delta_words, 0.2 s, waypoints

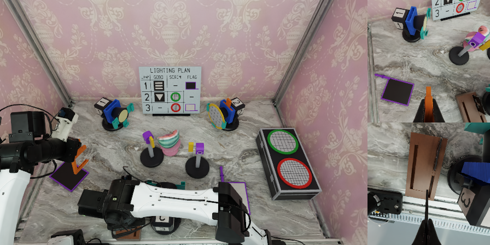R -161 722 198, -9 99 13, 99 7 15, 3. L -338 594 391, 16 76 64, 97 1 -25, 8. Camera 879, 1 77 63, 100 -1 0

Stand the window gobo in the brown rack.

R left 3 down 29 away 4 tipaway 6 cw 7 tipright 2 close 3 L right 1 down 2 away 1 tipnear 1 close 8
